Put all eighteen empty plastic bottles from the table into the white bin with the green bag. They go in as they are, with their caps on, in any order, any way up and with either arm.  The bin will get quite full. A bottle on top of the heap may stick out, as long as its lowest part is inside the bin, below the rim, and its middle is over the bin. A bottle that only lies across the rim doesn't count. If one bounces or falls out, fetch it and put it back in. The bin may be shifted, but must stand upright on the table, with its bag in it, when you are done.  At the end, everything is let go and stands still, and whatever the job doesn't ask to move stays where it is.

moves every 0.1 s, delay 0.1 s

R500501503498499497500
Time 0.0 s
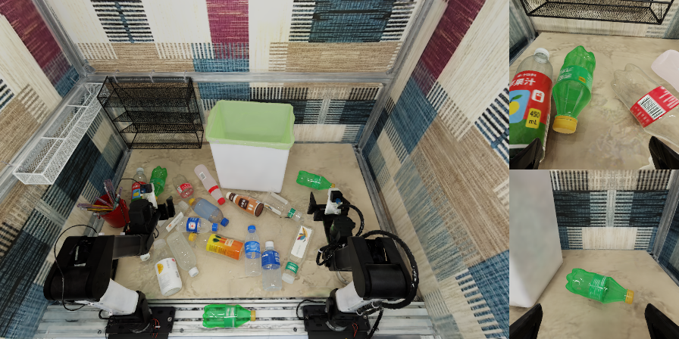C553 R564695372501508600600501499093 L406711378492544589600498510093

R500501505497499495500
R500502512492496487500
R501499520489494481500
R501499525485491476500
R499507525480488473500
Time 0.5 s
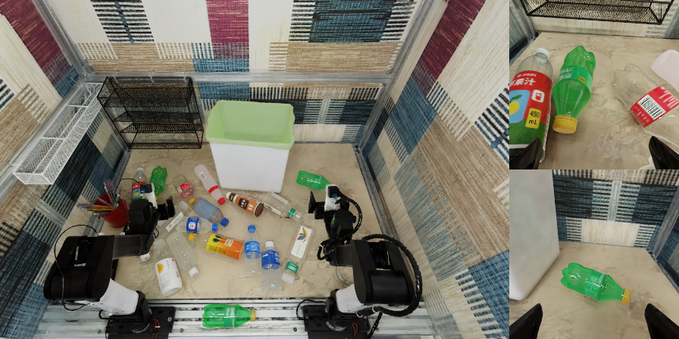C553 R565695377499516599599487503093 L406711378492544589600498510093

R498517522474485472500
R497522518471483471500
R497521516469481473500
R497522514468480474500
R498524513466479476500
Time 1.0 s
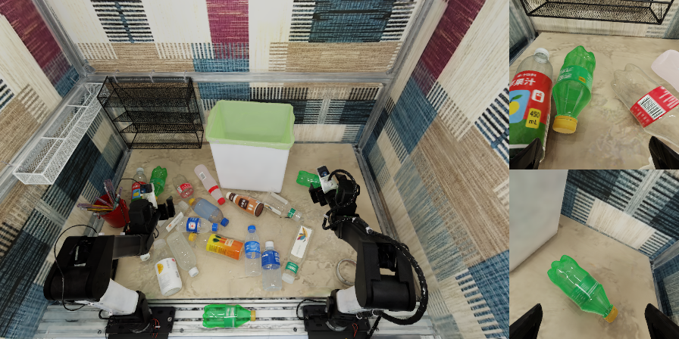C553 R566694390492548587585458531093 L406711378492544589600498510093

R499524510465478478500
R499520508465478480500
R499515507465478482500
R499513503466478483500
R499512500466478485500
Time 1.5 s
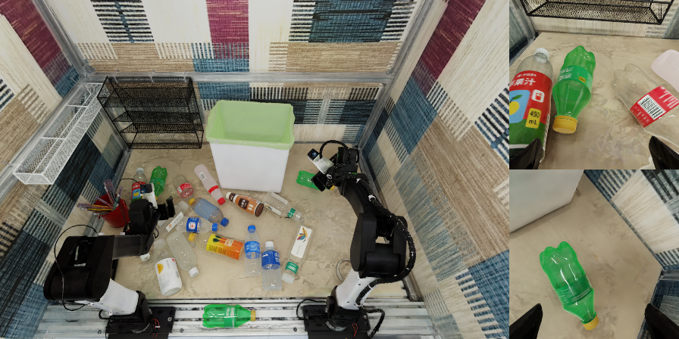C553 R567694402488574566566456561093 L406711378492544589600498510093

R500516492466478485500
R501518488465478486500
R500524480467480487500
R498527476469481489500
R496530471474486492500
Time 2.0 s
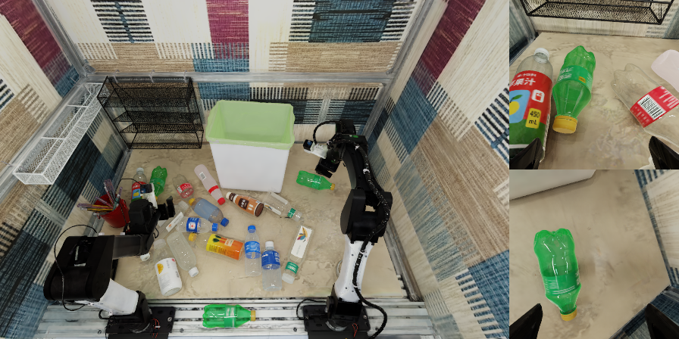C553 R569697407490592538543470585093 L406711378492544589600498510093

R494528475480489494500
R495520478486493497500
R496511485491495498500
R496505490494497499500
R496504492495498499500
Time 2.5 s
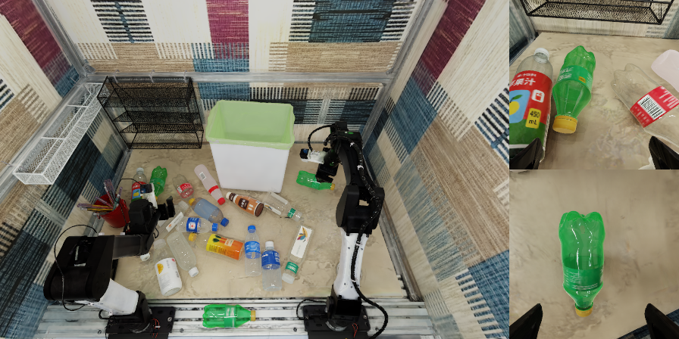C553 R569703403491597524535481592093 L406711378492544589600498510093

R496504494496498500500
R496504494496498500500
R496503495497498500500
R497503496
R498502498
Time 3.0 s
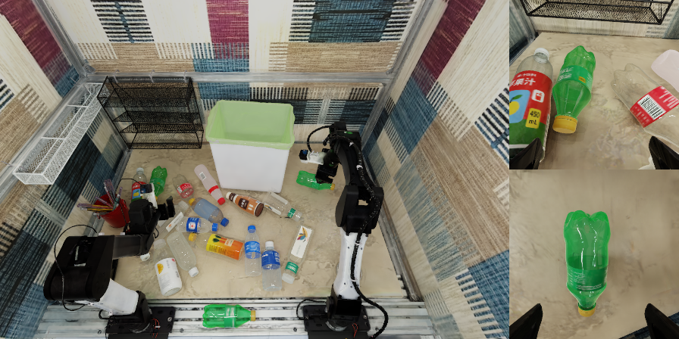C553 R568703402491597522533483593093 L406711378492544589600498510093

hold
hold
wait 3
R500507501500501500500
R499514501
R497531501500503500500
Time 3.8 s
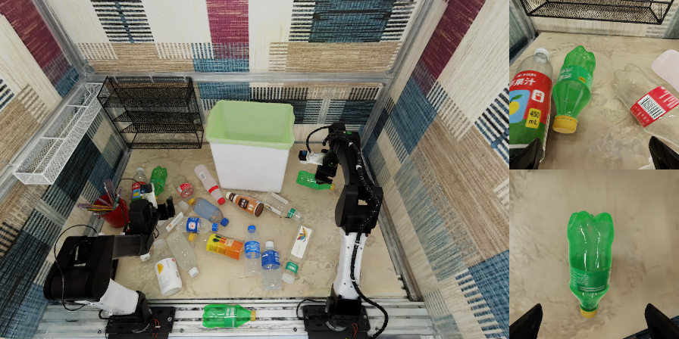C553 R568704401491597521533483593093 L406711378492544589600498510093

R496545502500504500500
R495548507501504500500
R495541515505504500500
R497531518506503500500
R498526514504503500500
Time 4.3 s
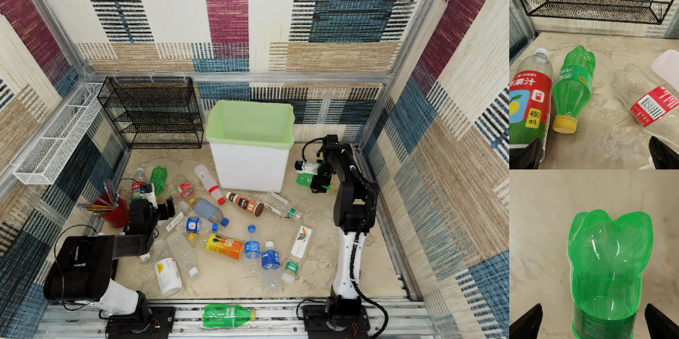C553 R566722401491598518534486593093 L406711378492544589600498510093

R499517510503502500489
R500511506502502500489
R500508503501502500471
R500510501500502500477
R500508500500502500460
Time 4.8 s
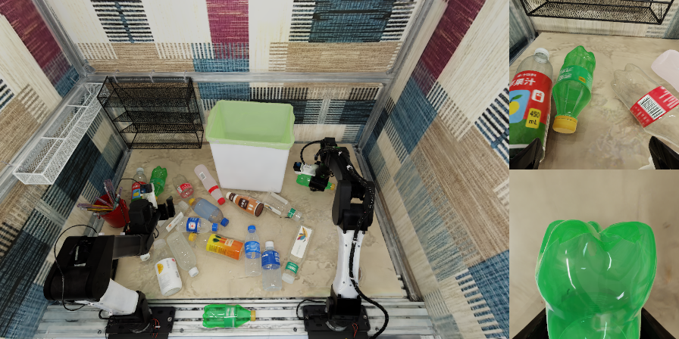C553 R566725404491597521535484592063 L406711378492544589600498510093

R500506499500502500467
R500498499500502500469
R500490499500502500469
R503474493499502502469
R505458488498502504490
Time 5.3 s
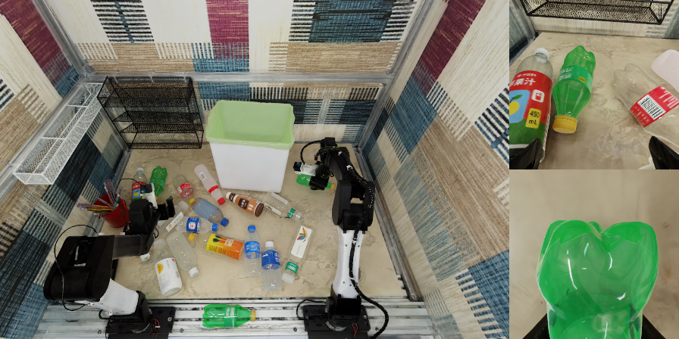C553 R566724404491598520535484592061 L406711378492544589600498510093

R511454469495504512490
R514453451493504519490
R509456433492504523490
R497459424492503524490
R467465425494496518490
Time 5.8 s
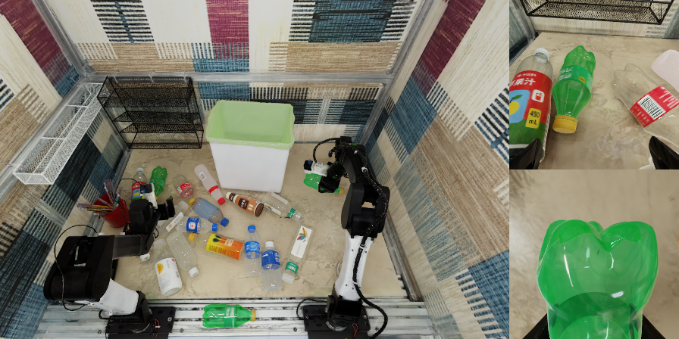C553 R571712387476596512542499591061 L406711378492544589600498510093

R445468430496491513490
R431471437499486506490
R427474441500484501490
R429478443501484498490
R433483444501486495490
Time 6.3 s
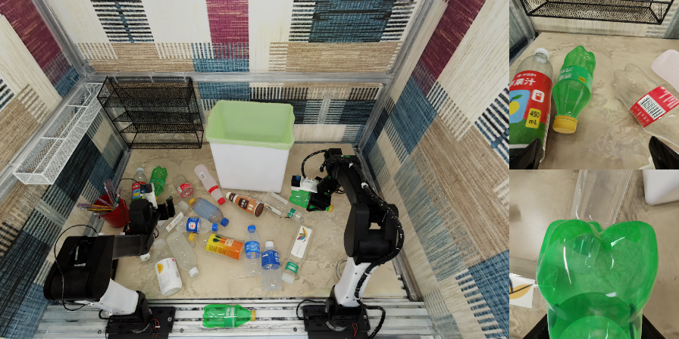C553 R544703363469595502522505597061 L406711378492544589600498510093

R438488444501487494490
R440490446501488494490
R441493448502489495490
R442495449503489496490
R442499449504489497490
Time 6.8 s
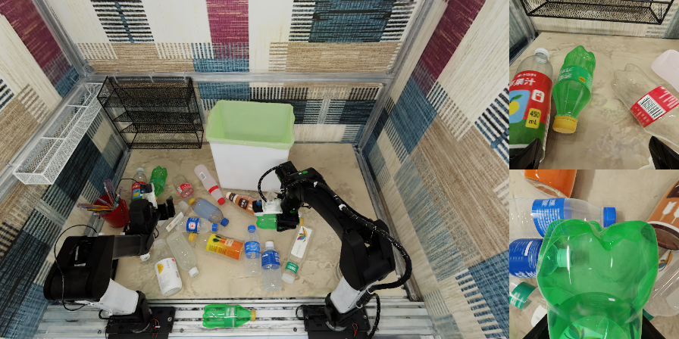C553 R515700342476597495495504600061 L406711378492544589600498510093

R442500451506489498490
R441503452508490499490
R440505455510490500490
R439510457511491500490
R436515460512491500490
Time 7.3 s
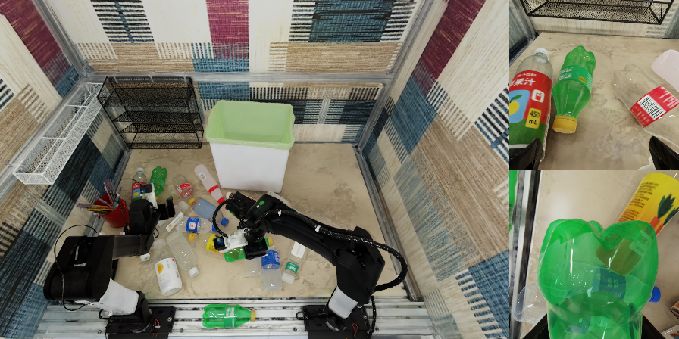C553 R489702318482598496469498595061 L406711378492544589600498510093

R438518466513493502490
R440519471513494505490
R456524482511498506490
R466529491509500506490
R479530501506502506490
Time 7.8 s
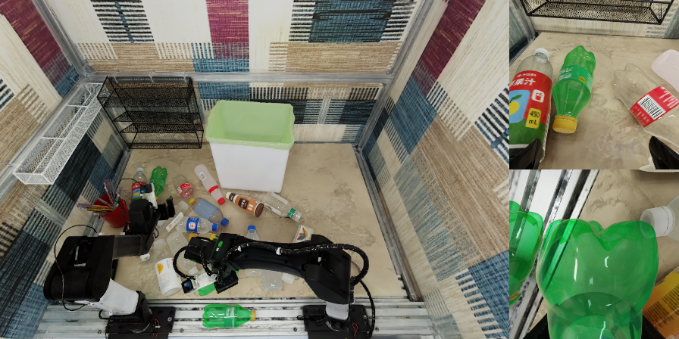C553 R469713304483598505455488588061 L406711378492544589600498510093

R489532504504503505490
R494526504503503504490
R494518504502503504490
R493510504502503505490
R495507503502502504490
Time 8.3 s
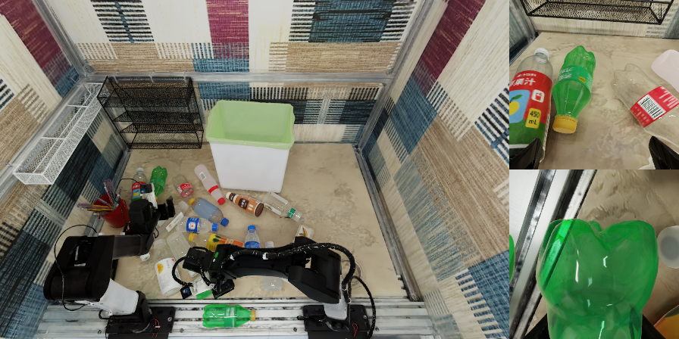C553 R467723304482598508456485588061 L406711378492544589600498510093

R498506502501502503490
R499504501
R499503501501502502520
R500503501501502501520
R501503501501502501518
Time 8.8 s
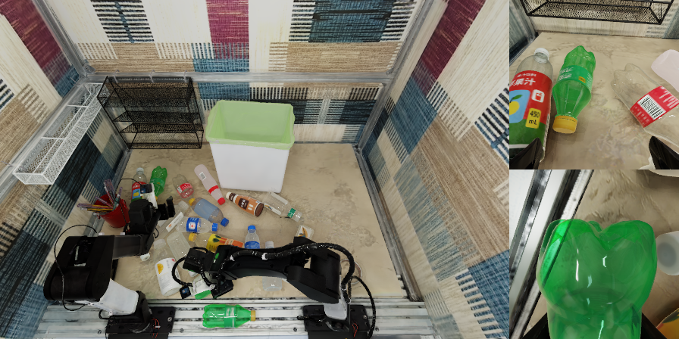C553 R466724305480598508456484588079 L406711378492544589600498510093

R501503500
R501503500
hold
hold
hold
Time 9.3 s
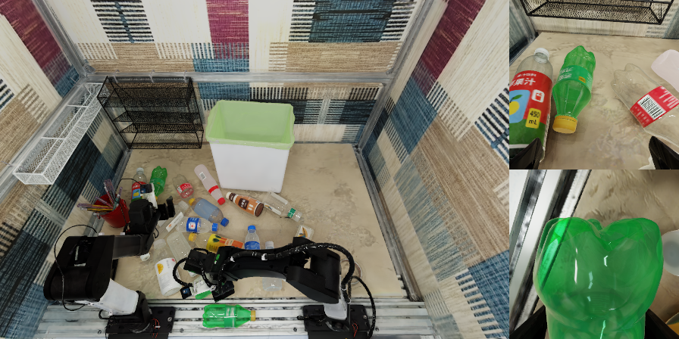C553 R466725305480598509457483589080 L406711378492544589600498510093

hold
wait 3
R501490500
R502482500
R507462505500503501500
R509441510501506503500
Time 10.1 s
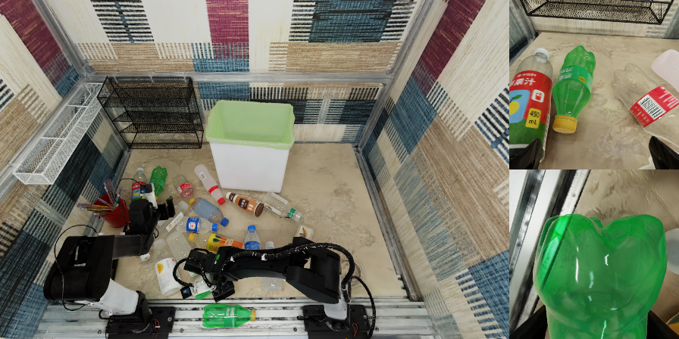C553 R468724304482598509457484589080 L406711378492544589600498510093

R514424527503516507500
R522420542504524509500
R534429555505532508500
R541438559505536507500
R541442559506537508500
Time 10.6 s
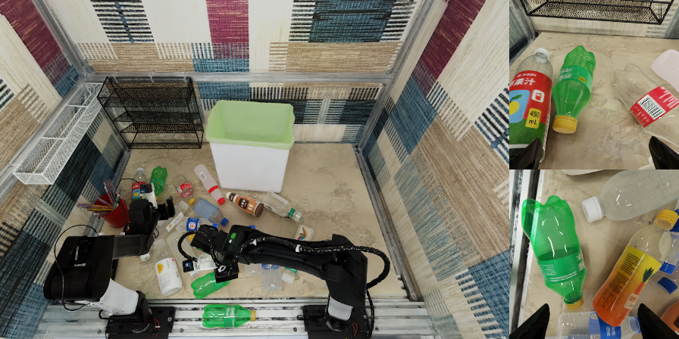C553 R475698318475594521486475596080 L406711378492544589600498510093

R540442558506537510500
R538439560507537512500
R538438561508537513500
R538438561509537514500
R539440560510536514500
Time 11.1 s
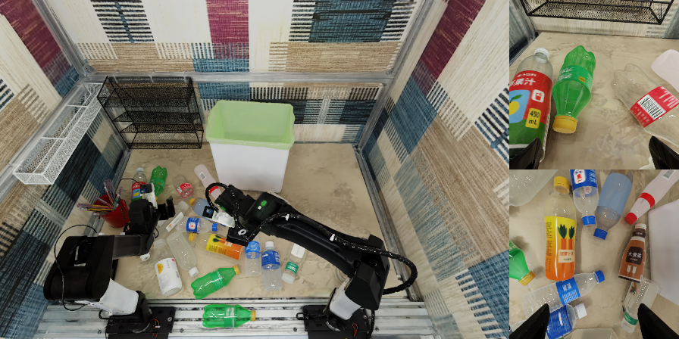C553 R489678341476588540534468589080 L406711378492544589600498510093

R540441559510536515500
R541440559510536516500
R541442560511537517500
R541446561510537518500
R540455562509536517500
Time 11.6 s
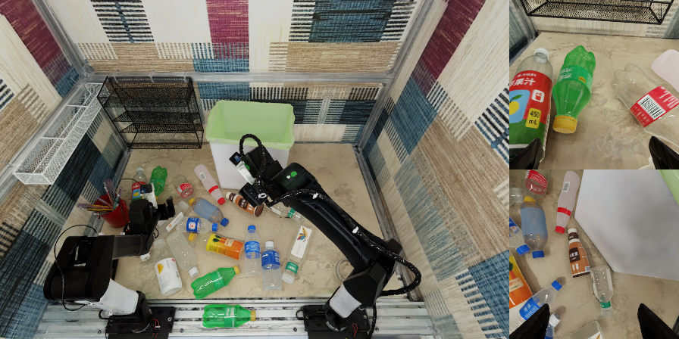C553 R504656364483576562575470559080 L406711378492544589600498510093

R540459563509536517500
R541461563510536519493
R542461564511536520493
R543467563511534520490
R543473563511533520494
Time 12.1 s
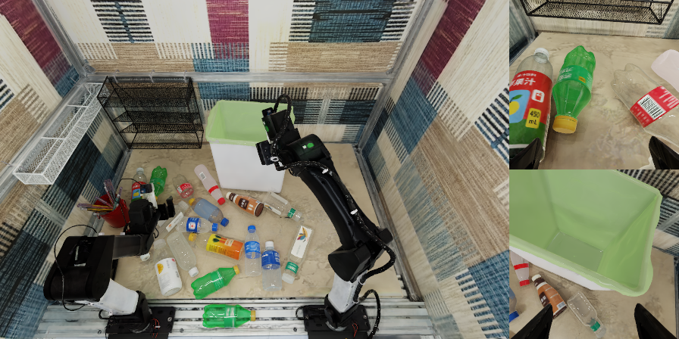C553 R519641389497565576598485516072 L406711378492544589600498510093

R538491556508528517493
R533503550505523514500
R522511535501516508500
R514510525501510505500
R509503513501506502500
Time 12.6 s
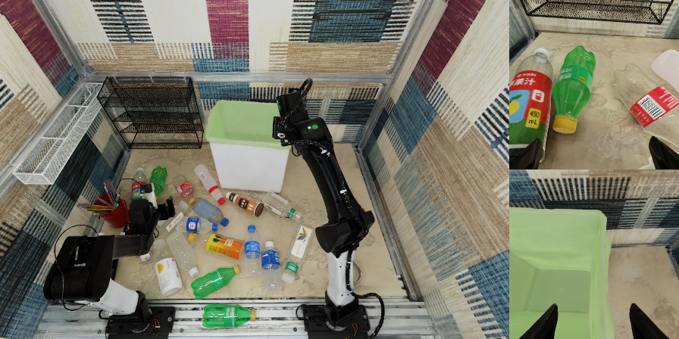C553 R530644406509563577599499490065 L406711378492544589600498510093

R508498506502504501500
R507496505502503501500
R507496505502503500500
R507496505502503500500
R507496505502503500500
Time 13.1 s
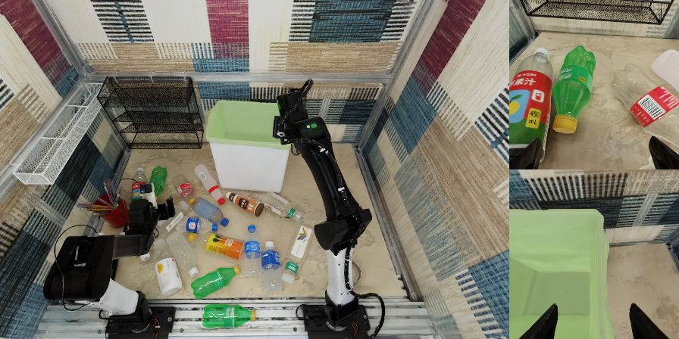C553 R530645407509563577599500488065 L406711378492544589600498510093

R506496504
R505498504
R504499503
R502499502
hold
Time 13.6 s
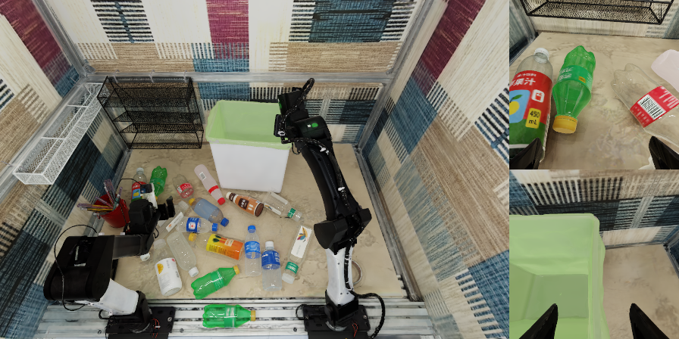C553 R531644408511562578599500486065 L406711378492544589600498510093

hold
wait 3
R499506501499499500500
R499511504498499500500
R500521510495499499500
R500527515495499499500
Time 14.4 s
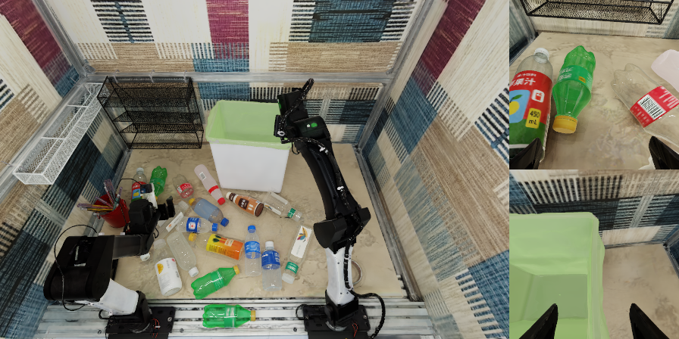C553 R531646408511563577599499486065 L406711378492544589600498510093

R500527515495498499500
R499523511495498499500
R497514506497497500479
R495509504499497501479
R496506502500497501469
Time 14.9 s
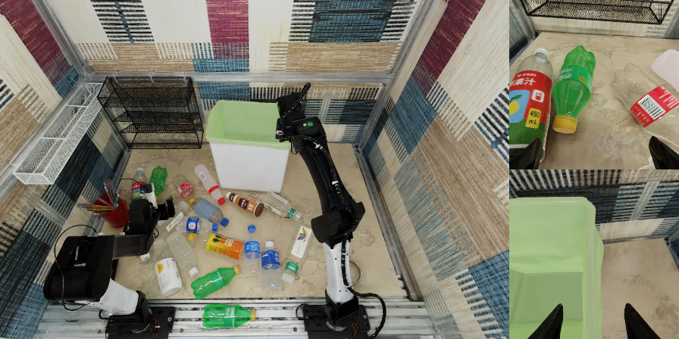C553 R532653412513567573599497485045 L406711378492544589600498510093

R496506501500497501479
R497499500501497501464
R496495499502497502474
R496497499501498502490
R498498499500498499492
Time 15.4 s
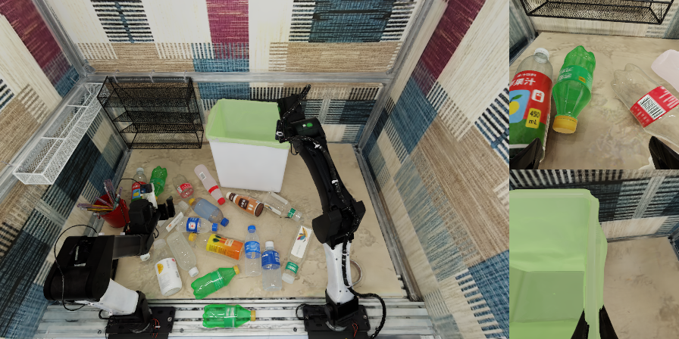C553 R532655413512568573599499485008 L406711378492544589600498510093

R500498498500498499492
R500498498500498499492
R500498498
R500498498
R500498498
R500498498
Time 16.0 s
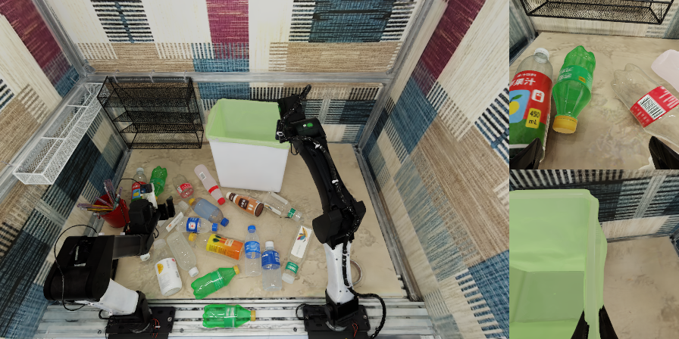C553 R532655413511568573599500485008 L406711378492544589600498510093

R500498498
R500498498
R500498498
R500498498
R500498498
R500499498
R500499498
R501499498
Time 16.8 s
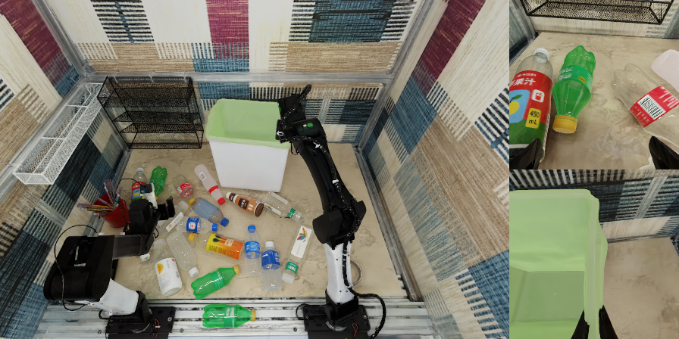C553 R532655413511567573599500486008 L406711378492544589600498510093

hold
hold
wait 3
R501497499
R501494499
R505493500
